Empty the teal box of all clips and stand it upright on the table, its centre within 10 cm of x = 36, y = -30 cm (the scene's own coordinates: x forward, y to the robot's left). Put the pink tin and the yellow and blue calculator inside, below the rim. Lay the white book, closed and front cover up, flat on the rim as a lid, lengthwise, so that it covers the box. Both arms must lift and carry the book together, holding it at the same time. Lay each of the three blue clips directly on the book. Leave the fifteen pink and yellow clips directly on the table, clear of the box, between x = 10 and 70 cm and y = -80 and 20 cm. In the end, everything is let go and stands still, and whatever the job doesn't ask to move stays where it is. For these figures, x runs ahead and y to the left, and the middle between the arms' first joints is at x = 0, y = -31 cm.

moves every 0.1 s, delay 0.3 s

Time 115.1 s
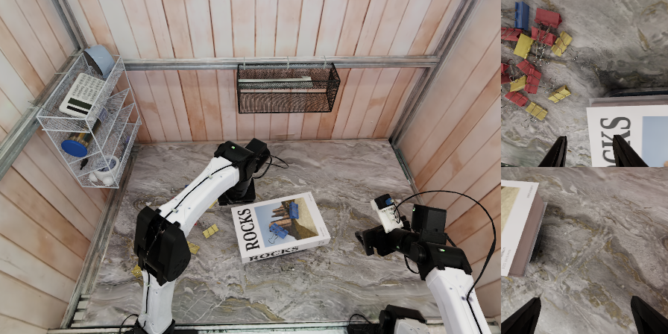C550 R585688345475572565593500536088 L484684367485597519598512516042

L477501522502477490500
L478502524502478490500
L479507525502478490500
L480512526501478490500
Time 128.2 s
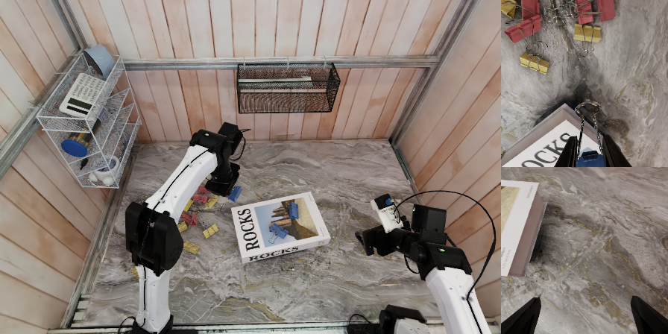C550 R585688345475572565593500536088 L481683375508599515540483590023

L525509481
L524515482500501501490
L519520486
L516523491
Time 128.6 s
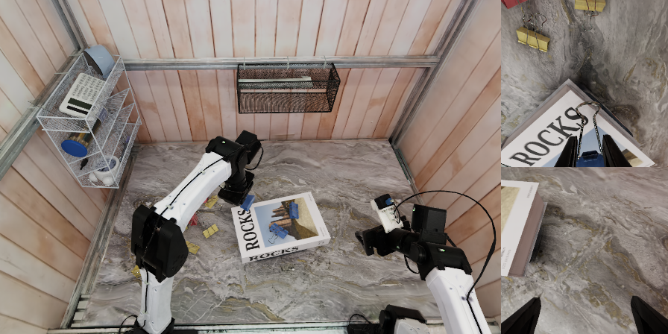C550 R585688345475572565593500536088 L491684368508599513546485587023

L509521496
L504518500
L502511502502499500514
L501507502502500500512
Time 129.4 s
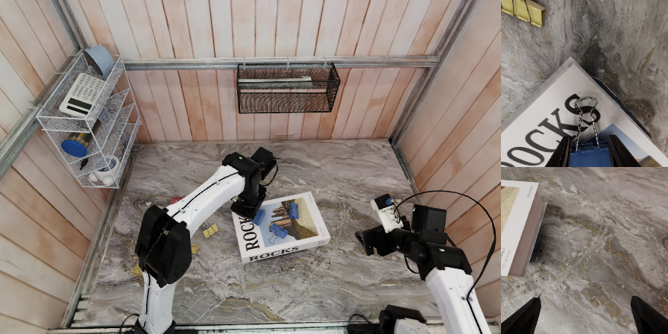C550 R585688345475572565593500536088 L499693362508599512547485587034

L499484498
L499473498
L498466499
L494470497498499502500
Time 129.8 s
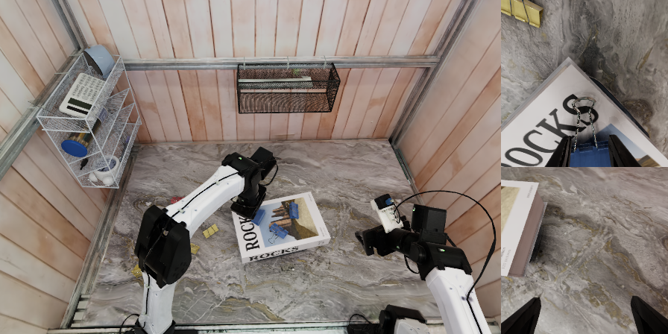C550 R585688345475572565593500536088 L499692362508599513547485587034

L483485495494496504540
L474499496491493505540
L466513498488491506521
L461516502487489505500
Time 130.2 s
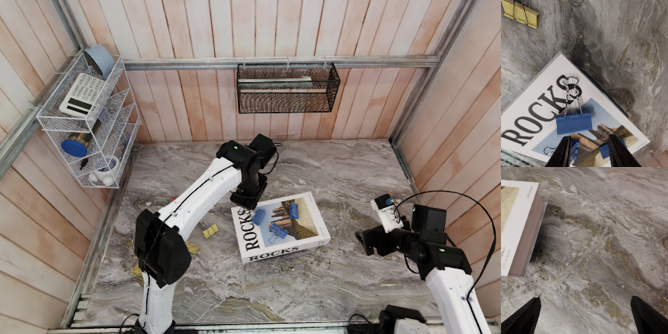C550 R585688345475572565593500536088 L500679364511598518547479586043

L461517503487488504500
L463518501487488503500
L465519500487489503500
L465521500487489502500
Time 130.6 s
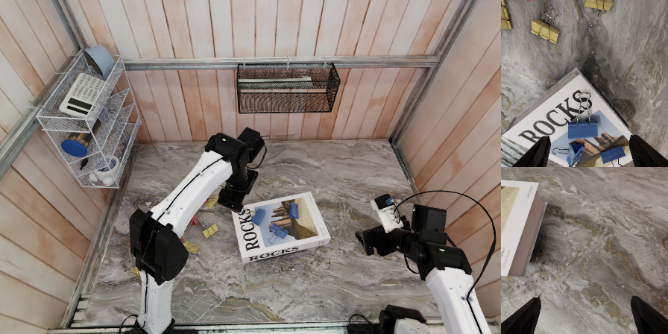C550 R585688345475572565593500536088 L492677364507599513540485590074

L465523499486489502500
L465524499485488502500
L466526498485488502500
L467528498485489502500
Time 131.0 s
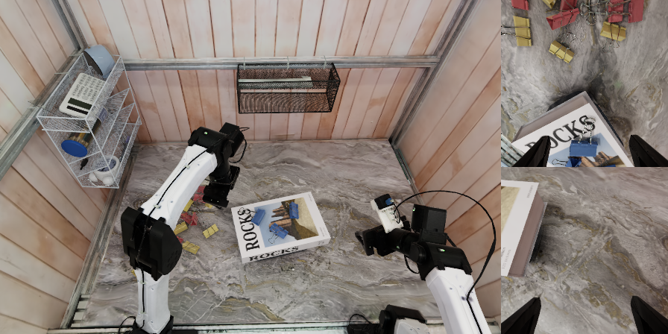C550 R585688345475572565593500536088 L478678367504600507527492596074

L468529498485489502500
L468530498485489501500
L468531497484488501500
L470530496485489501500
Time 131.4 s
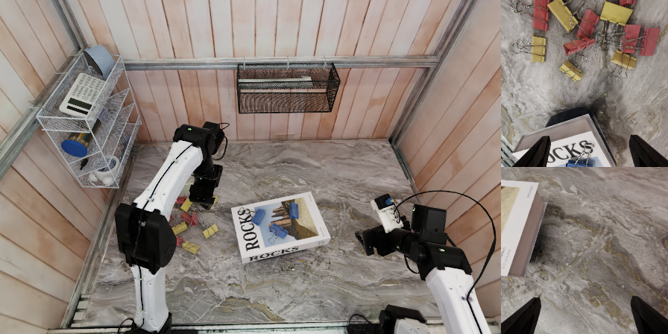C550 R585688345475572565593500536088 L467682369503600500514499599074

L479525494487492501500
L484524494488494500500
L487525493489495500500
L488526493488495500500
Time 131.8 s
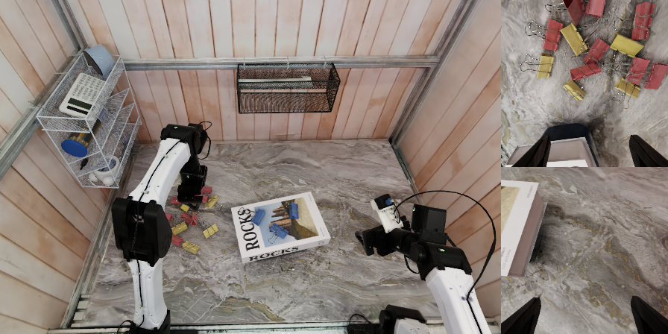C550 R585688345475572565593500536088 L456687371502600493502507600074

L488526493489495500500
L492525494491496500500
L495524494492497500500
L497523496493498499500
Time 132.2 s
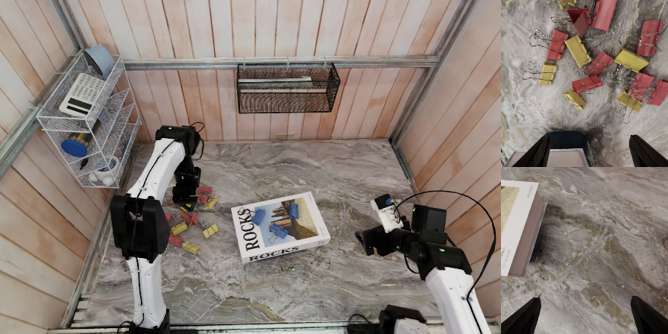C550 R585688345475572565593500536088 L452690371502599489497511599074

L497522497494498499500
L497523497494498499500
L497522496493499499500
L498519496494499499500
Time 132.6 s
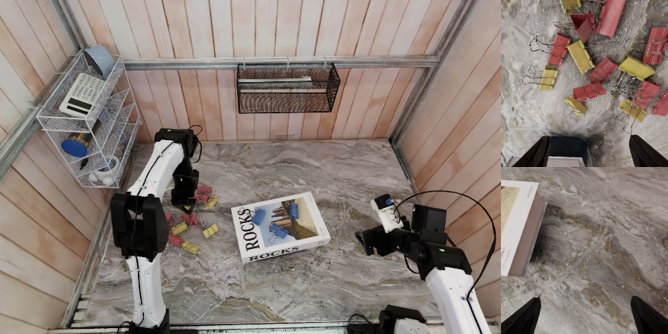C550 R585688345475572565593500536088 L450693371502599487496513599074

L499517496494499499500
L499516495494499499500
L499515495494499499500
L499515495493499499500
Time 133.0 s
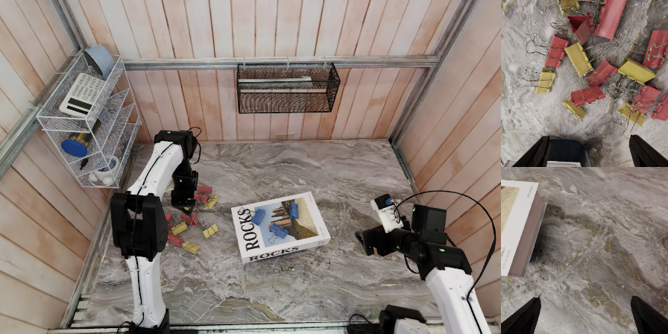C550 R585688345475572565593500536088 L450695371502599487495513599074

L499513495494500500500
L500509496496500500500
L500502496
L501499498
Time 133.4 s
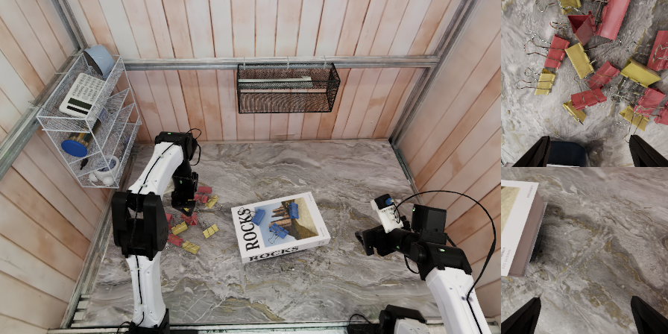C550 R585688345475572565593500536088 L449697371503599485494515599074

L500498499
L500498499
L500498499
L500498499
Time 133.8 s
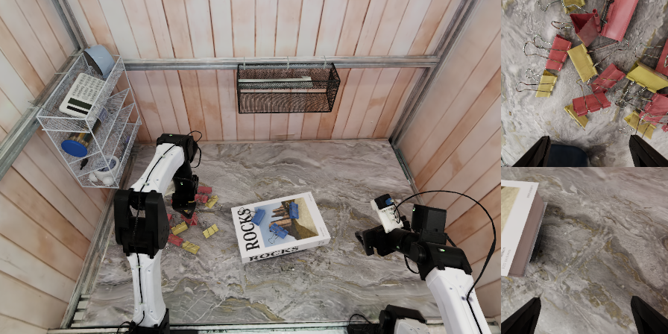C550 R585688345475572565593500536088 L449699370503598482494519598074

L500498499
L500498499
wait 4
L502505501497501500509
L505512502494501500509
L508521505493502501505
L509529506493502501500
L508525504494502500500
L506521501497501500500
L504518500
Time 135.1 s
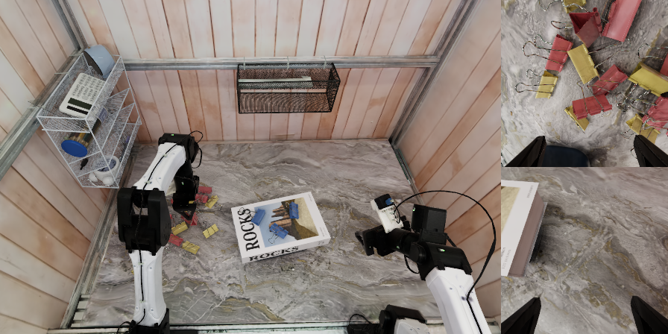C550 R585688345475572565593500536088 L449702370502597477494523597082

L503519499
L504515500
L503511504502500500500
L502509506
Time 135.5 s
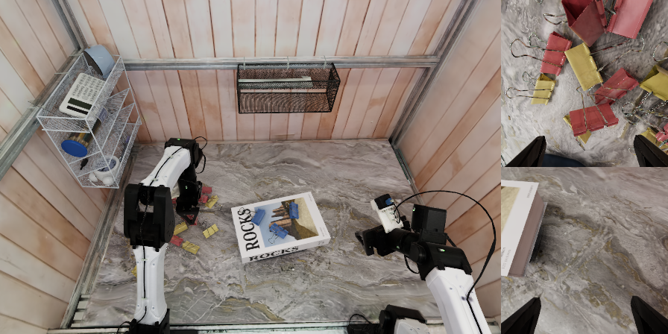C550 R585688345475572565593500536088 L450708369502596472495528596082

L501509505
L500511503
L499512502501499500500
L499509503
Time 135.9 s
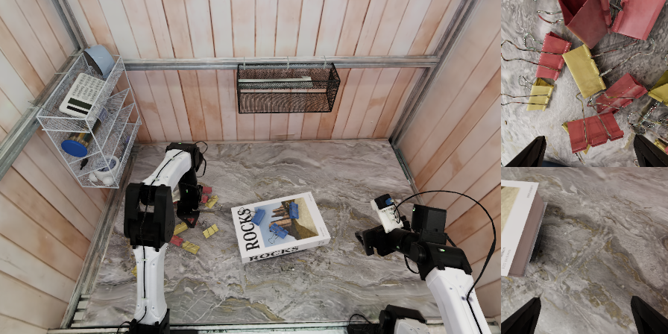C550 R585688345475572565593500536088 L450712368501596471495529595082

L500506504
L501504505
L501504504
L501503503
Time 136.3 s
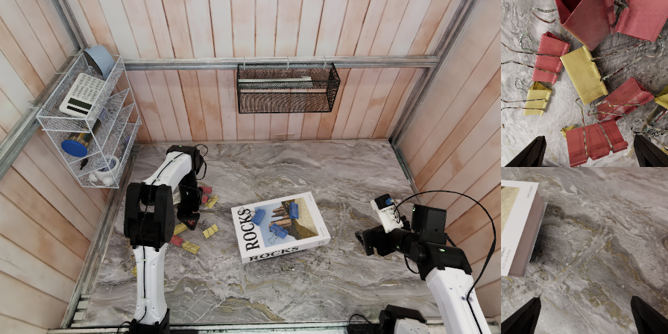C550 R585688345475572565593500536088 L450714367501595470495530595082

L501503502
L500503501
L500502500
L500502499
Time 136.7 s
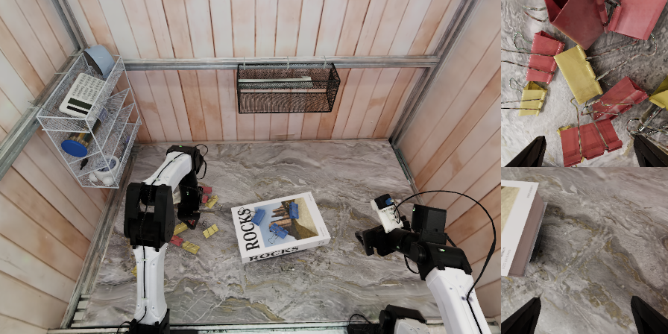C550 R585688345475572565593500536088 L450714368502596472495528596082

L500502499
L500502499
L500502499
hold
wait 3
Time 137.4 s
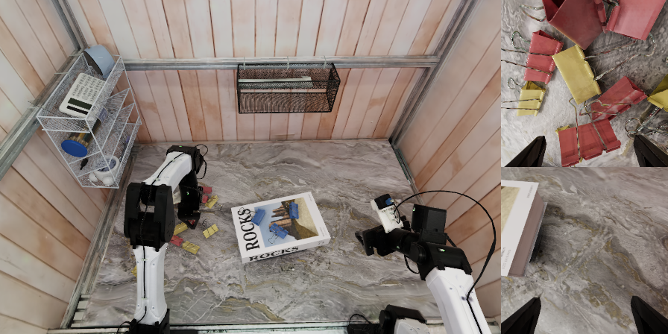C550 R585688345475572565593500536088 L450714369502596472495528596082

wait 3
L500501499
L500501499500500500460
L500501499500500500460
L500500501501500500472
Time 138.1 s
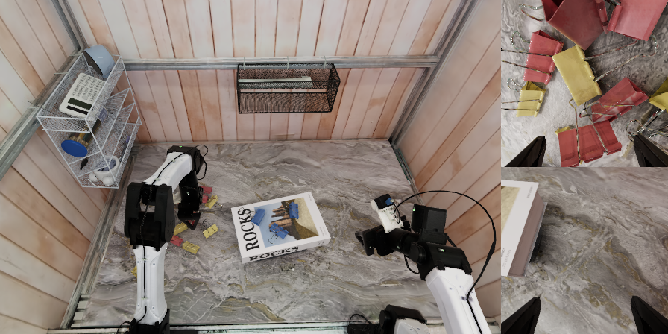C550 R585688345475572565593500536088 L450715369502596472494528596082

L500499501501500500483
L500499501501500500483
L500499501501500500483
L500493501
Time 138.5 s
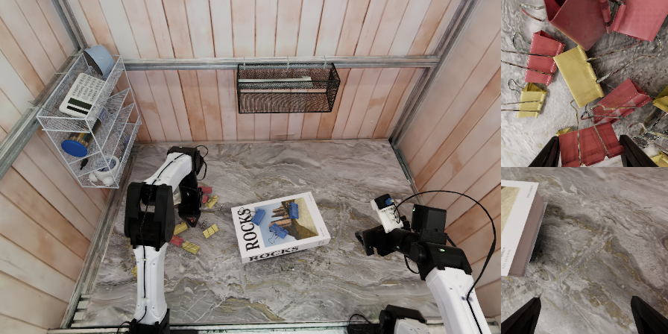C550 R585688345475572565593500536088 L450715368502596471494529596054

L500487501
L500478501
L500469501
L500462500502500500490
L500459497502500500490
L499461495503500500490
L499460496505500499490
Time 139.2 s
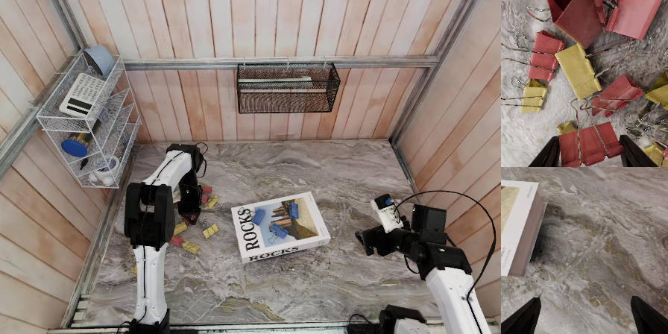C550 R585688345475572565593500536088 L450712369502596472494528596054

L499466496505500499490
L500472498505500499490
L501478498503500499490
L500482499
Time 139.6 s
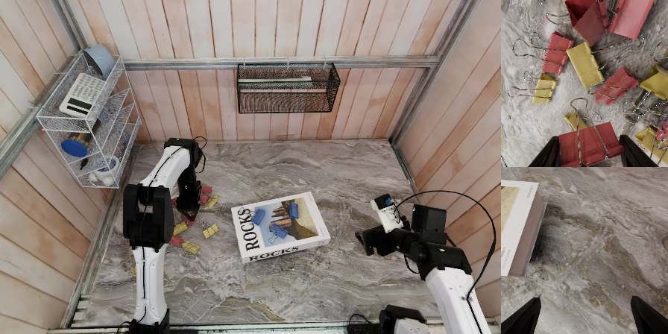C550 R585688345475572565593500536088 L450706369502596473494527596054

L500482499503500500490
L501483499503500500490
L501484499503500500490
L500487500
